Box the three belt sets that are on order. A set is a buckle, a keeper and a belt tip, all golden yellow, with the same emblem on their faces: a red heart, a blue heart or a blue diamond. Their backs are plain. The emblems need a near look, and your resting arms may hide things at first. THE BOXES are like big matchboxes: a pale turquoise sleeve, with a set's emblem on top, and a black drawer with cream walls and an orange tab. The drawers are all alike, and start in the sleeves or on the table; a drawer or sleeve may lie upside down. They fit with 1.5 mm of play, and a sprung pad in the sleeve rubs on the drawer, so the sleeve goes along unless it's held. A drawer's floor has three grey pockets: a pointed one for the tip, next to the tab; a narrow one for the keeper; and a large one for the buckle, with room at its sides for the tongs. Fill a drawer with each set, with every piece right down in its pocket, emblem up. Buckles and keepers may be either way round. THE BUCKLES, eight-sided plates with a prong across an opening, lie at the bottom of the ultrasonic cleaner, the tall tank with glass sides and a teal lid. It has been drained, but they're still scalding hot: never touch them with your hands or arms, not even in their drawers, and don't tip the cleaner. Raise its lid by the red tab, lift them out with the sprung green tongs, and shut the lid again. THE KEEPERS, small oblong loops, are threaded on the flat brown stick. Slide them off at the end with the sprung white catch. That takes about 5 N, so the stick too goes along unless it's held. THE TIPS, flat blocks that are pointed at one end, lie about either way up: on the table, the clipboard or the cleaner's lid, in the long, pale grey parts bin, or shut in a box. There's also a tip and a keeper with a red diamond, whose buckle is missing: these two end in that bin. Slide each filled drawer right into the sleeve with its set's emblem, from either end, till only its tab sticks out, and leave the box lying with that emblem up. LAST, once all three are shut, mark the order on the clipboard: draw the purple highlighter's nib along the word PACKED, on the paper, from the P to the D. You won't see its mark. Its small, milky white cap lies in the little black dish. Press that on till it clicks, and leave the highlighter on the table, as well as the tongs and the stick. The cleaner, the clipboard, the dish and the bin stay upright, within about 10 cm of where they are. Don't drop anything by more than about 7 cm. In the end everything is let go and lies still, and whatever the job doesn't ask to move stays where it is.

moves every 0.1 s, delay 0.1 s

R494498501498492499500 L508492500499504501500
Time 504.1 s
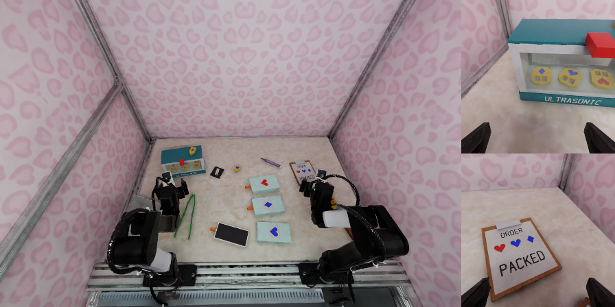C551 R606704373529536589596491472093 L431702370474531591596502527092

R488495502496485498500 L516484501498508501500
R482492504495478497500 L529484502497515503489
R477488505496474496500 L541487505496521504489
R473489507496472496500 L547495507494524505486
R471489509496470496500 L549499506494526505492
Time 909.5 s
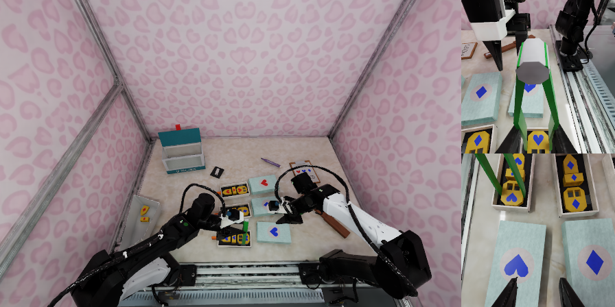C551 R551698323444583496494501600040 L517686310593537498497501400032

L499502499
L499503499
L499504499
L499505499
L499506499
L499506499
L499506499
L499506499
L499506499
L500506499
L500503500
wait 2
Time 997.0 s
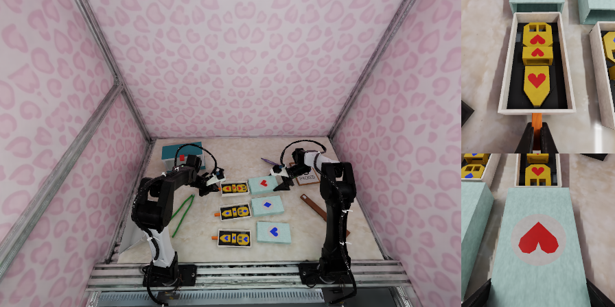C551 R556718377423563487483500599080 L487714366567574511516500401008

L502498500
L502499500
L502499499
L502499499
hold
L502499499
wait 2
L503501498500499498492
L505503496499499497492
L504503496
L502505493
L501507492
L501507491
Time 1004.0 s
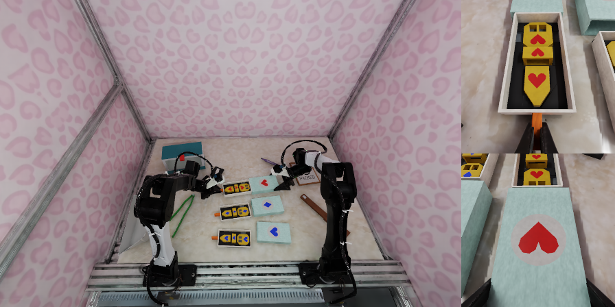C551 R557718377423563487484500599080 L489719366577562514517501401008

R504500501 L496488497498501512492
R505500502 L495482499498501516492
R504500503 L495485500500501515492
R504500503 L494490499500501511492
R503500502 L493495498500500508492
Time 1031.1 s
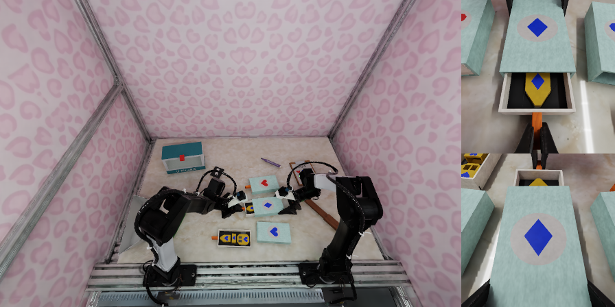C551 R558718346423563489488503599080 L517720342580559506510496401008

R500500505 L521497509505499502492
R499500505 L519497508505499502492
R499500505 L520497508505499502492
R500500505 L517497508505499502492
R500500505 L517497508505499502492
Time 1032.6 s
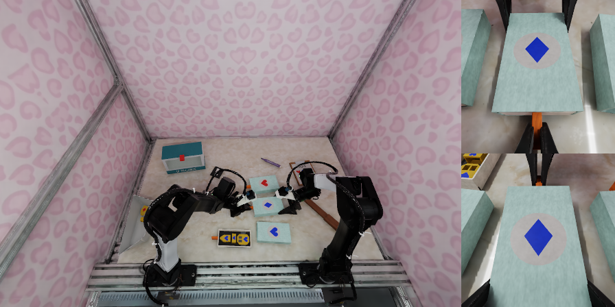C551 R558718347423563489488503599080 L526719344580560506510498400008

R499500504 L500498505503499501492
R499500504 L499498505
R500500502 L499499504
L499499502
L499499501
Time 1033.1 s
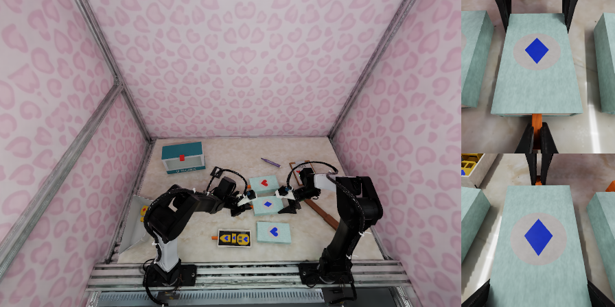C551 R558718348423563490488500599080 L526719345579561508510501401008

hold
hold
R500500499499500501514 L499499500499499500518
R500500499499500501514 L499499500499499500518
R500499499499500501512 L499500500499499500514
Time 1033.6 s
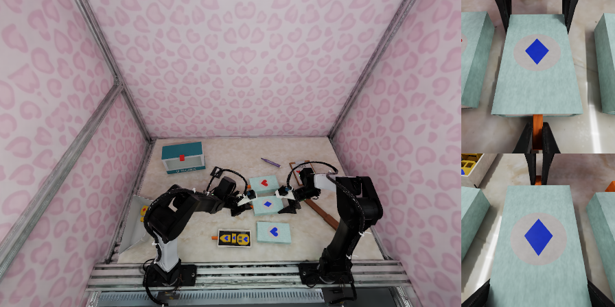C551 R558719348423563490488500599086 L527718345580560509510502401018

R499497500 L494506495497500502500
R499495501 L492510493496500503500
R499495501 L492510493496500503500
R499488501 L484504493496499503500
R499481500 L476497493496499503500
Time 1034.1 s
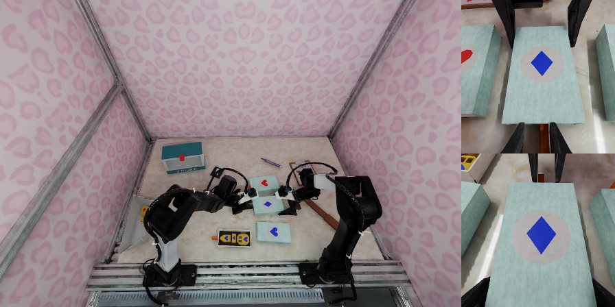C551 R559719347423564490487500599092 L528717346581558510510503401025

R501469501 L469481492498499503500
R504458504 L466469494
R506453499503502501500 L464473483498502502500
R507455490502502501500 L464484473497504503500
R507465485501503501500 L468499470494504504500
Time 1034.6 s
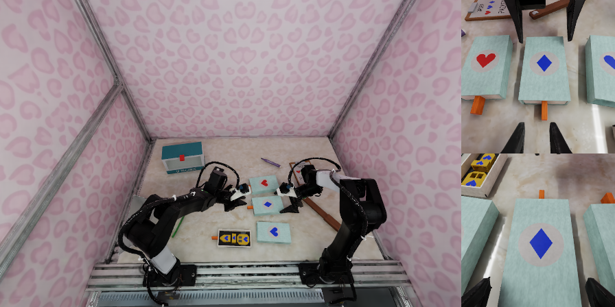C551 R559711347423563489487501599092 L518703345581557513512505401025

R506477478499504501500 L467509466494505505500
R505487470498505501500 L466513464495505504500
R505491468498505501500 L465514464496505504500
R505493470499506501500 L466514463496506503505
R505495472500507501500 L466514464497507502505
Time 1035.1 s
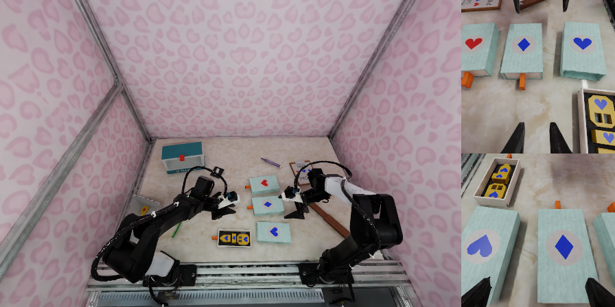C551 R561704337423563492490500600092 L506702334580559509508503400026

R504498473500507501500 L467516464496507502500
R504500474501507501500 L467517461496507502500
R504501476502508501500 L468518460496507502500
R504502477502508501500 L469518460495507502500
R503506480502507501500 L472521462495507501500
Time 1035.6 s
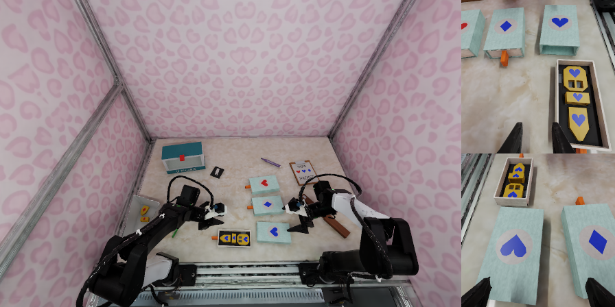C551 R563705323423564496497502600092 L493705323580560506504505400029

R502509485502506502500 L477521465495507501500
R502510488501505502500 L481521467494507501500
R501508491502505502500 L485517471495506500500
R500505495503504501500 L488514475495505499500
R500503496503504501500 L490513477495504499500
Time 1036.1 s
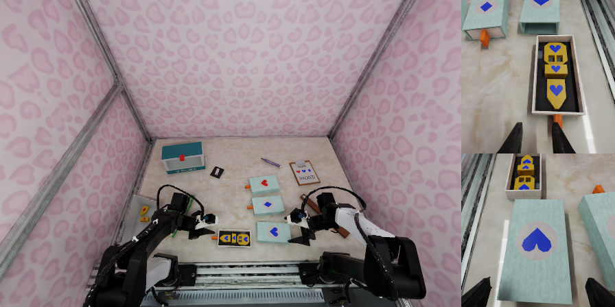C551 R563710314423564500502502600092 L485710316579561503500505400029

R500500500503503502500 L494509481494504499500
R498500502502503502500 L497507484494503499500
R495501504502502502500 L499505486493502499500
R493501504 L499505487493501498500
R491501504 L499505487493501498500
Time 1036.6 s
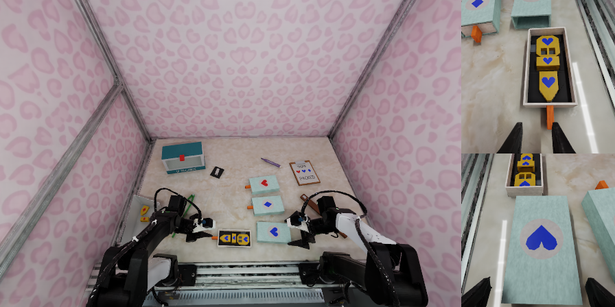C551 R563712313423564502504502600092 L483712313579562502497507400029

R491501504502501502500 L500505488492501499500
R493499505502502502500 L500505488493501499500
R496498506502502502500 L500503492495500499500
R498497506502502501500 L500501495
R498497504
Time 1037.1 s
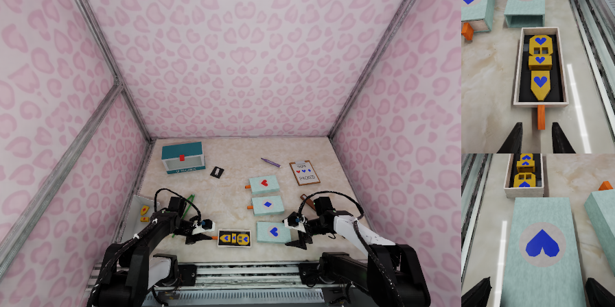C551 R561713313423564502505502600092 L483713311580561498496502400029

R498497503
R499497503
R499497503
R499498502
hold
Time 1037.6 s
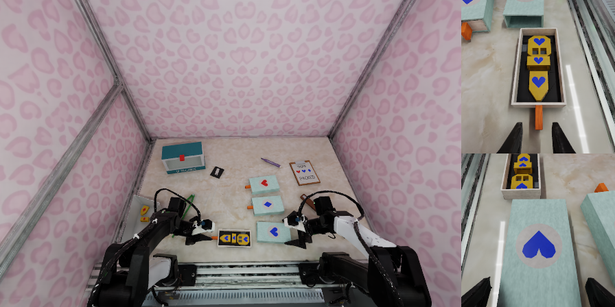C551 R561713314423563504506501600092 L483713310580560498496501400029

hold
hold
hold
R500503500 L503507500
R500507500 L506512498500501500500
R501507500 L506512499
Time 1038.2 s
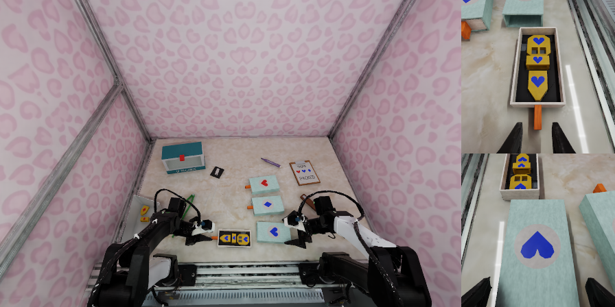C551 R561713314423563505506500600092 L483714310580560498497500400029

R501508500 L507511502
R501507501 L506509505
R500507501 L506509504
R500507501 L505508504
R501507501 L505508504
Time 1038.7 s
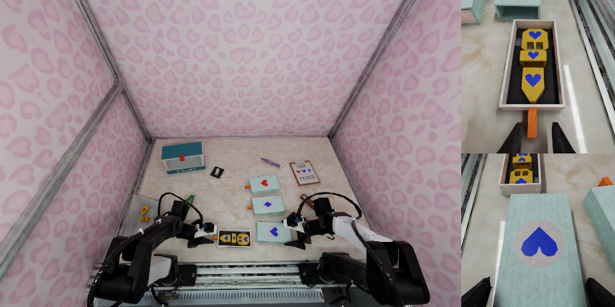C551 R561716314423563504506501600092 L485718309580560496496499400029

R501508501 L505508504
R501509501 L505508504
R500506501 L503506504
R500503502 L502503505
L502502504
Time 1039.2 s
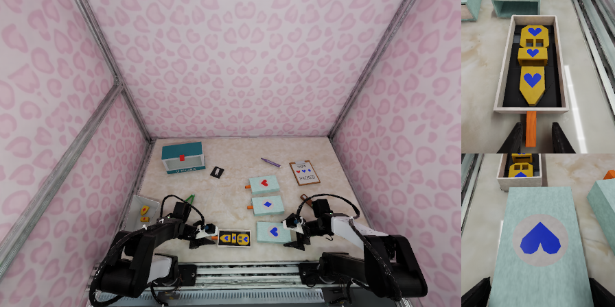C551 R561718314423564503505501600092 L486721309580560497496499400029

L501501503
L501501502
L501502502
L501501502
L500502502
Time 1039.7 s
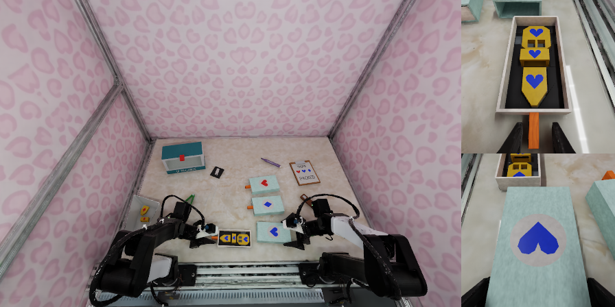C551 R561718314423563504505500600092 L486721309580559497496500400029

L499501502
L499501502
hold
hold
hold
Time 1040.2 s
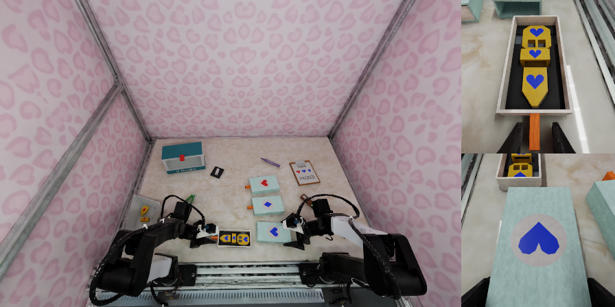C551 R561718314422563504505500600092 L486721309580560497496500400029

hold
hold
hold
R501500500500500500460 L500499501500501500470
R501500500500500500460 L500499500500501500470
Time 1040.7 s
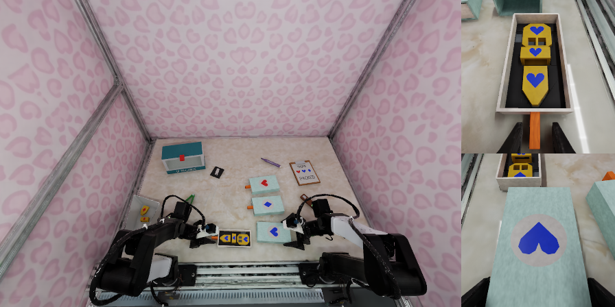C551 R561718314422563504505500600086 L486721309580560497496500400020

R500500499500500500460 L501499501501500500489
R500500499500500500460 L500499500501500500492
R500500499500500500460 L500499500501500500492
L500499500501500500492
L502493505500500502492
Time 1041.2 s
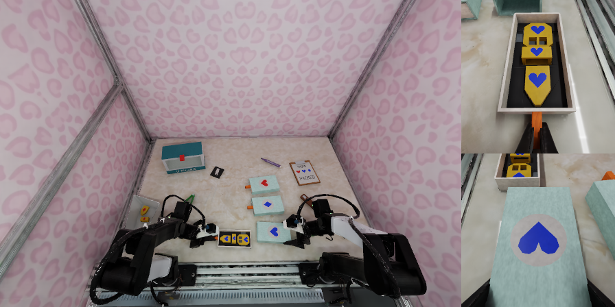C551 R561718314422563504505500600080 L486721309580560497496500400008

L503486509500501504492
L505483515500501507492
L505484516500500508492
L504488512498499508492
L502492509497499508492
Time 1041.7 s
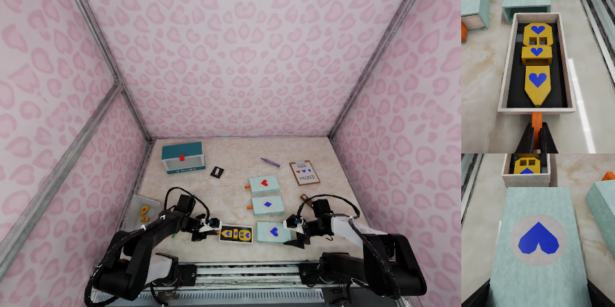C551 R561718314422563504505500600080 L488716314575566497493503400008

L501494508497499507492
L503496506497499505492
L505500503497499503492
L507501502498499502492
L509500503
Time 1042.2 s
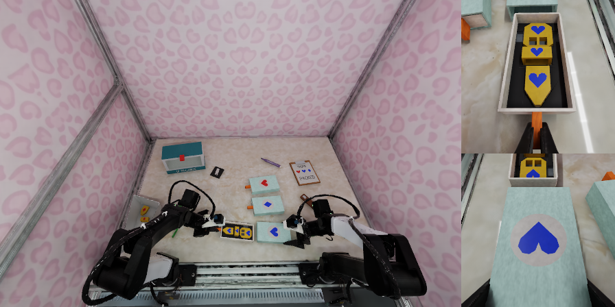C551 R561718314422563504505500600080 L489715316570571495492501400008

L508498506
L506497508
L504497509
L504497508
L504497507
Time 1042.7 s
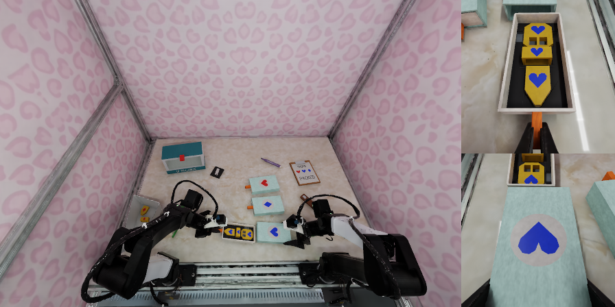C551 R561718314422563504505500600080 L491715316569572494493499400008

L503497506
L502498504
L501499502
hold
hold
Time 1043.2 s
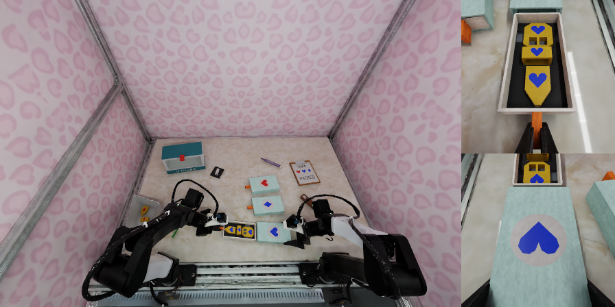C551 R561718314422563504505500600080 L491714318570571496494500400008

hold
L502502501
L504504502
L505503502
L505501501
L505500501
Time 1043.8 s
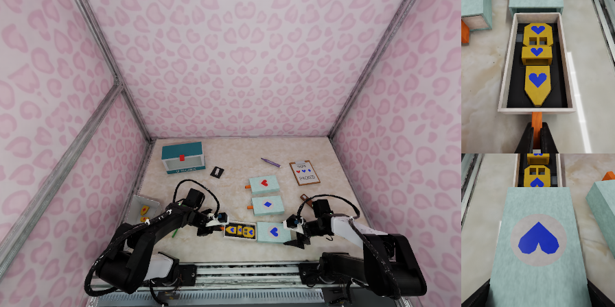C551 R561718314422563504505500600080 L492715318570571495493500400008

L505500501
L503500501
hold
L500499501
L500496501
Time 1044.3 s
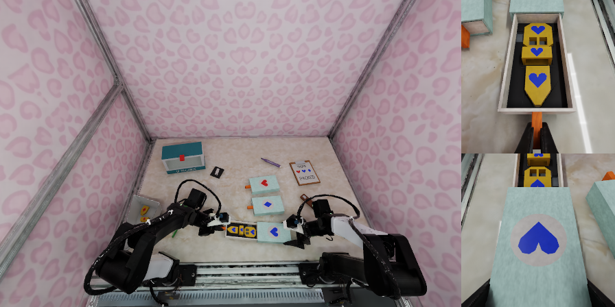C551 R561718314422563504505500600080 L494715318570571495493500400008

L500494501
L499493500
L499494499
L500494499
L500495499
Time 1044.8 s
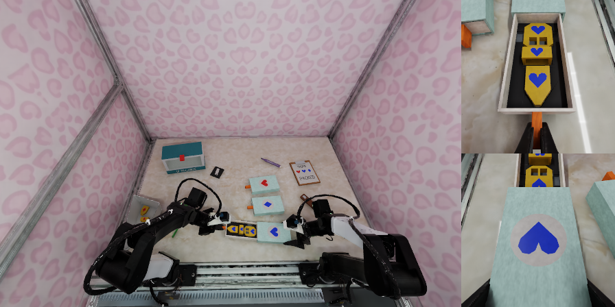C551 R561718314422563504505500600080 L494714319570572495493500400008

L500495499
L500495499
L500495499
L500496499
L501497499
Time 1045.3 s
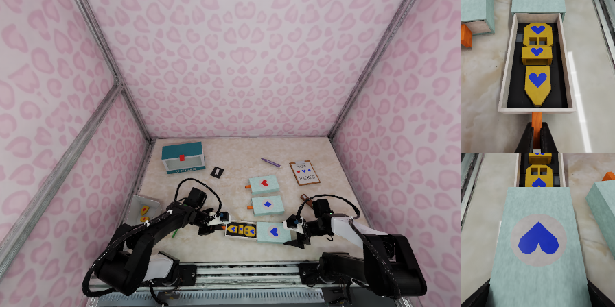C551 R561718314422562504505500600080 L494714318569572496494500400008

L501498499
L502498500
L502498500
L502498500
L502498500
L502498500
L501498500
L501498500
L502498500
L501498500
L503499500
L504500499500500498492
L506500499
L507501499500500496492
